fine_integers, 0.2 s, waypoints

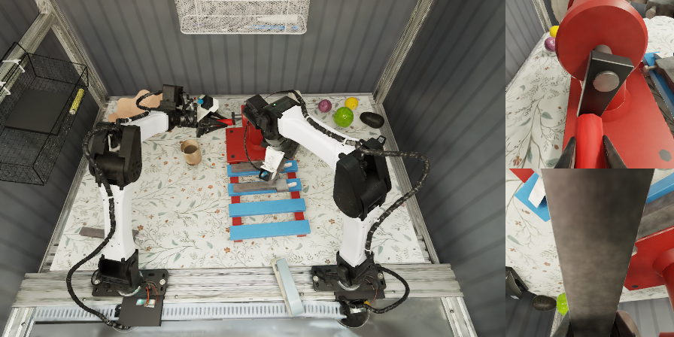R 346 -148 153, 32 -29 -90, 54 84 -8, 24. L 490 52 129, 11 -94 -31, -98 -6 -16, 22. Camera -177 -38 863, 54 -1 -84, -2 -100 -1
34611,-14788,15349,7534,26236,-2748,2434,48973,5190,12856,14385,-15205,12214,2191

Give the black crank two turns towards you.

34925,-14737,15541,7656,26001,-2662,0,52628,5095,18498,14712,-14797,11483,0
